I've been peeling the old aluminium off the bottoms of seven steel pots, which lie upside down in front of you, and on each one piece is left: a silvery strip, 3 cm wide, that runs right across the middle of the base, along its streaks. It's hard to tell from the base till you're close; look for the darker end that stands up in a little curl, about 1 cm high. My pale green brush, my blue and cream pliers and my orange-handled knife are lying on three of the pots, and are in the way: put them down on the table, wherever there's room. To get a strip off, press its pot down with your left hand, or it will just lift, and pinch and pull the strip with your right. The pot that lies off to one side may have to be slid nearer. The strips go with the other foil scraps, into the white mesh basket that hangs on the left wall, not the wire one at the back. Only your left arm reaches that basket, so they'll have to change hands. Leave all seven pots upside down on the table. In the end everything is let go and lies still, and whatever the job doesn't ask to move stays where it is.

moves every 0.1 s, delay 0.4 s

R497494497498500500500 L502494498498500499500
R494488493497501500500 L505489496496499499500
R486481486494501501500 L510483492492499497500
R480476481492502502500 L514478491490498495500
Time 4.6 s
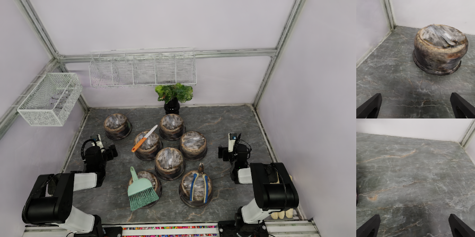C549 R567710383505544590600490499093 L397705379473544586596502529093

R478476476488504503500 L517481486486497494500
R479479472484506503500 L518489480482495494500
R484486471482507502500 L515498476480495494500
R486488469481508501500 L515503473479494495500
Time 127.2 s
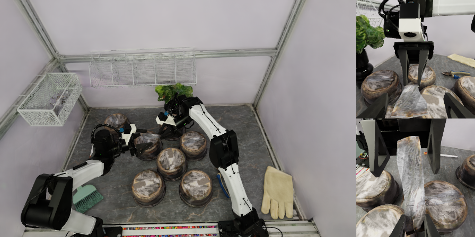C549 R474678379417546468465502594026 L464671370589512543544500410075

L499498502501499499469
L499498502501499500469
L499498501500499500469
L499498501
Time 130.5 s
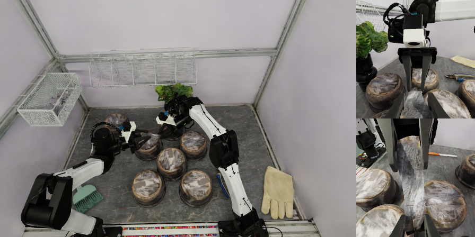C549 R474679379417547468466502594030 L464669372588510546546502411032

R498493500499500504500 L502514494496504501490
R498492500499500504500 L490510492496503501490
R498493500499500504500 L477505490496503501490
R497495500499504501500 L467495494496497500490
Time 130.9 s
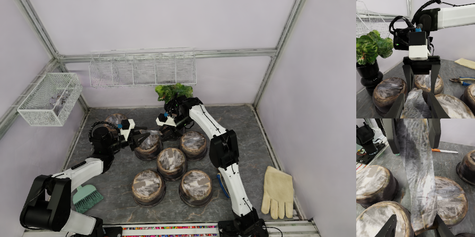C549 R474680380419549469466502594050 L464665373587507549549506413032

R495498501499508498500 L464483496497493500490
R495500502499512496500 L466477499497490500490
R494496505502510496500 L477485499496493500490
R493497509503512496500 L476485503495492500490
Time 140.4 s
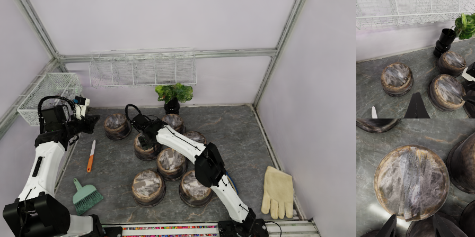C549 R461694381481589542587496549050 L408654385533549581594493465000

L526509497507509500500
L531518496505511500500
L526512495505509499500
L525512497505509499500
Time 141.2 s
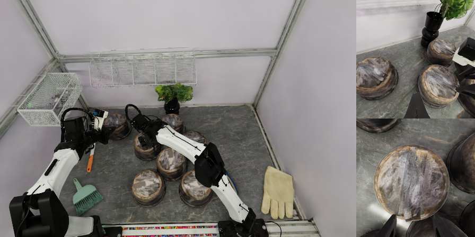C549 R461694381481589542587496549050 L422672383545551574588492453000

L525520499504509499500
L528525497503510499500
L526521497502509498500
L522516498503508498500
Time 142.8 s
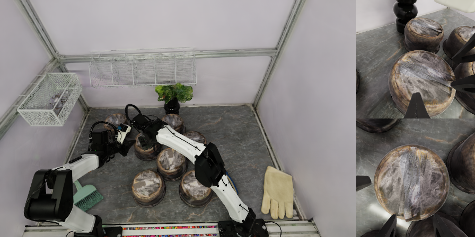C549 R461694381481589542587496549050 L441698381558553562577489437000

L507497496502503498500
L507498496501503498500
L507498496501503498500
L506498496501503499500
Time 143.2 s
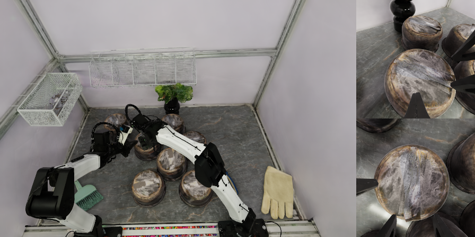C549 R461694381481589542587496549050 L443699381559552561576490436000

L504498498
L502498499
hold
hold
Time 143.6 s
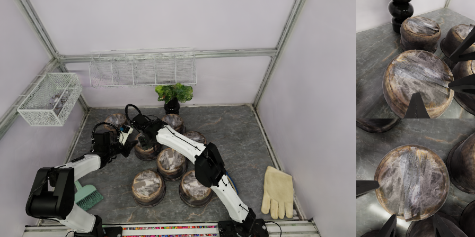C549 R461694381481589542587496549050 L444699381561552560575489434000

hold
R497509500 L500501503500499500504
R494519500500499501500 L500503506
R494522499 L500507506
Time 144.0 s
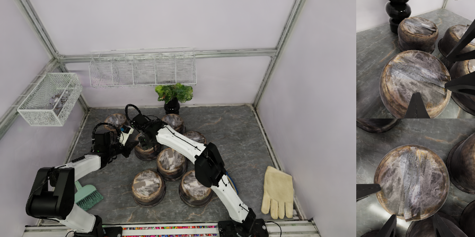C549 R461694381481589542587496549050 L444699380562551560574489433000

R497524498 L499511505
R497518498 L499512504
R496514498 L499511503
R498515497 L498516500498498500500
R499515496 L497520498496498501500
R501515495498500498500 L496527493491497502500
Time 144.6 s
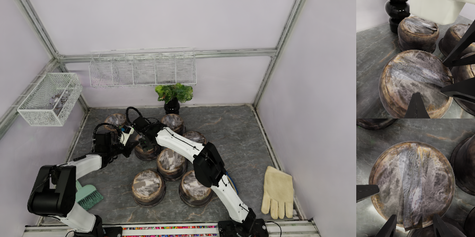C549 R461699381480589542587496549050 L445700381562551560574489433000

R502516494497500497500 L495533489487496503500
R502518493497499497500 L493541485483496503500
R503520493496499496500 L492548481480495504500
R503520493496499496500 L493547480480495504500
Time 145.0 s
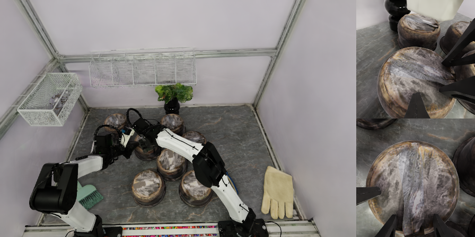C549 R460701382479588543587497549050 L445703381562550560574490433000

R503519493496499496500 L493547481480495504500
R503519493496499496494 L493547480480496504500
R503519493496499496494 L493547480479496504500
R503519493496499496487 L493547480479496504500
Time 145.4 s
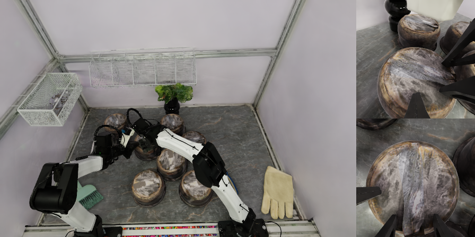C549 R460701382479588543587497549050 L445703381562550561574490433000

R503519493496500496487 L493547480479496504500
R504519493496500496487 L493546481480496504500
R505518494497500496487 L493546481480496504500
R505518495497500496487 L493546481480496504500
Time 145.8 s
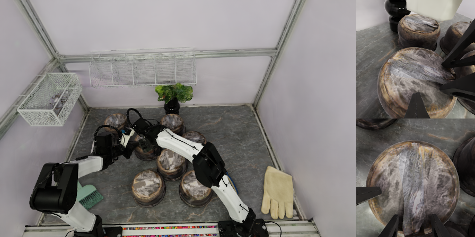C549 R460701381479588543587497549040 L445703381562550561574490433000

R504518495496500496487 L493547480479496504500
R504518494496499496487 L493547480479496504500
R504518494496499496494 L493546480479496504500
R504518494496500496494 L493546481480496504500
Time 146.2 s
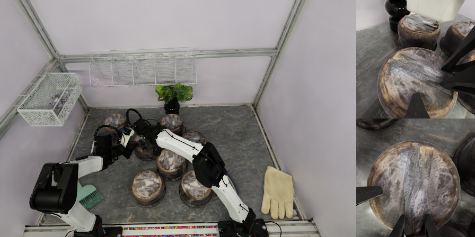C549 R460701381479588543587497549027 L445703381562550561573490433000

R500506497498500499494 L493546481480496504500
R497495501501500501504 L493546481480496504500
R495487503503500503500 L493546480479496504500
R493479506504500505500 L493547480479496504500
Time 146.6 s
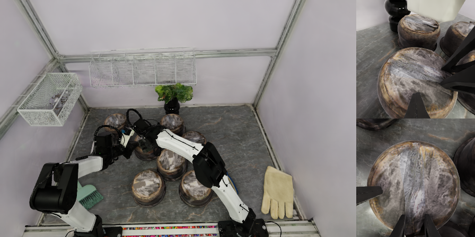C549 R460701381479588543587497549027 L445703381562550561573490433000

R492478506505500505500 L493546481479496504500
R491473507505500506500 L493546481480496504500
R491468507506500507500 L493546481480496504500
R490464508507500507500 L493546481480496504500
R492462506505500506500 L493546481480496504500
R493460505504500505500 L493546480479495504500
R493461505505500505500 L493547480479496504500
R495462503504500505500 L493547480479496504500
R497464501503500504500 L493546480479496504500
R498465499501500502500 L493546481480495504500
R499466498501499502500 L492546482480495504500
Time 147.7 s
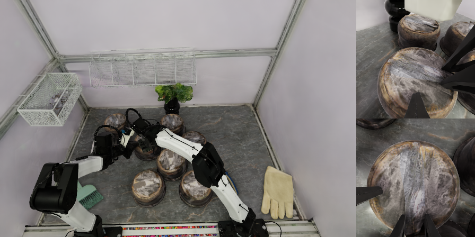C549 R460701381481589542587496549027 L445703381562550561573490433000

R499467499502499503500 L492546482480495504500
R498467499503499504500 L492547481480495504500
R498467500504499504500 L491547481479495505500
R498467500504499504500 L491547481479494505500
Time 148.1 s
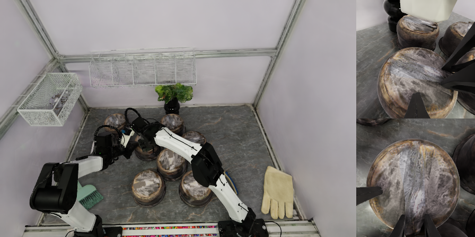C549 R460700381483590540587495549027 L445703381563549560573490432000

R497467500504499504500 L491547482479494505500
R497467500504498504500 L491546482480494505500
R496468501504498505500 L490546483480494505500
R494471502505498505500 L488546484480493506500
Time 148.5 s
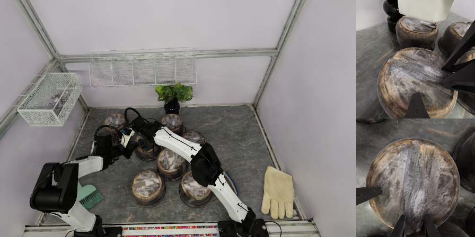C549 R461700381484591539587495548027 L445703381563549560572490432000

R493472503505498506500 L487546484480493506500
R493472503505498506500 L487546484480493506500
R493472503505498506500 L486548483479492506500
R493473503505498506500 L486550482478492507500
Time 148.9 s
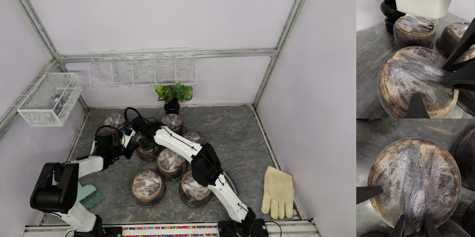C549 R462699380485591538587494548027 L446703380565548559571489431000

R492468503505499506500 L486550482478492507500
R493465503505499506500 L486550482478492507500
R492464503505499506500 L485550482478492507500
R492472503505499506500 L484551483478491508500
R496487500502500503500 L483550481478491507500
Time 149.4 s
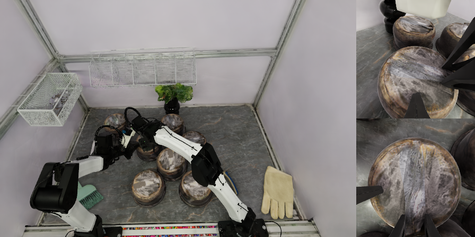C549 R462699380486591538587494549027 L447702380565548558571489430000

R503503500 L482548481478491507500
R503508502498502498500 L482549481478491507500
R503509503498502498500 L482549481478491507500
R503514504498503498500 L482549481478491507500
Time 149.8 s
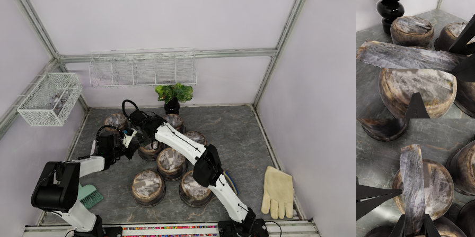C549 R459685380477587543586497551027 L448703380566548558570489429000

R503520504497503497500 L482548481478491507500
R503522504497503497500 L482549481478491507500
R502522504497503497500 L482548481478491507500
R502522504497503498500 L482549481478491507500
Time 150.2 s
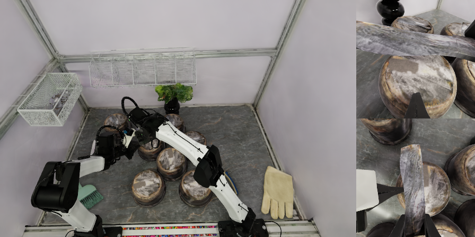C549 R459681380476586544586498552027 L448703380566548558570489429000

R502522505497503498500 L482548481478491507500
R501521505497503498500 L482548481478492507500
R501518505498503498500 L482549481478491507500
R500515504 L482549481478491507500
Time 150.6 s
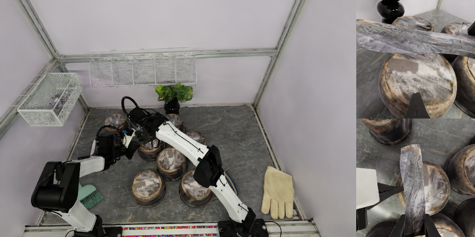C549 R459681380476587544586497552027 L448703380566548558570489429000

R499513503 L482549481478491507500
R500507502 L482548481478491507500
R500503502 L482549481478491507500
L482548481478491507500
